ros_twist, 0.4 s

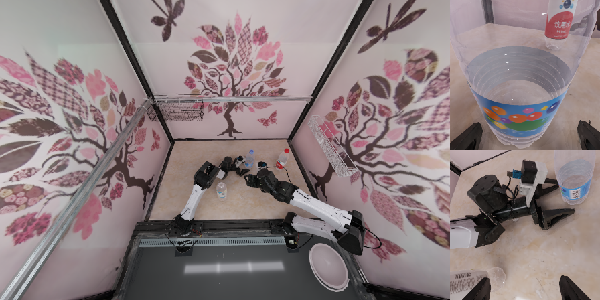R 236 -93 187, 65 41 -64, 11 -89 -45, 70. L 425 -102 28, 26 -94 -22, -96 -28 8, 92. Camera -126 63 894, 64 0 -77, -1 -100 -1

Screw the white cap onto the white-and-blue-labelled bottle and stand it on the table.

right_twist: {linear: {x: -0.111, y: 0.069, z: -0.057}, angular: {x: -0.10, y: -0.50, z: 0.31}}
right_gripper: {position: 0.077}
left_twist: {linear: {x: -0.027, y: 0.115, z: 0.041}, angular: {x: 0.21, y: 0.17, z: 0.10}}
left_gripper: {position: 0.093}
